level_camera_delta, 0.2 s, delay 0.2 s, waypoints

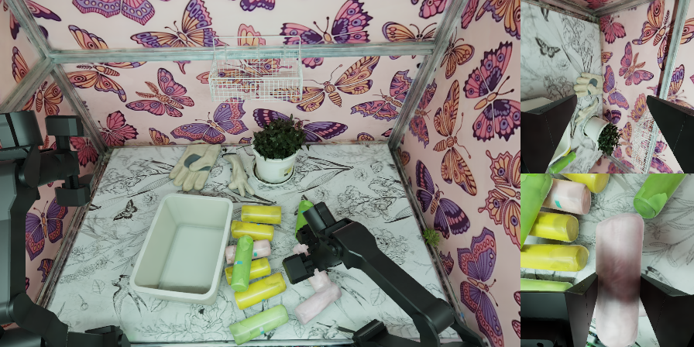R 124 780 324, -20 96 19, 91 11 41, 38. L -399 508 472, 0 62 78, 2 -78 62, 86. Camera 883, -1 77 63, 100 1 0

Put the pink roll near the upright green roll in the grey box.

R473480513501490502495 L499500500500500500500
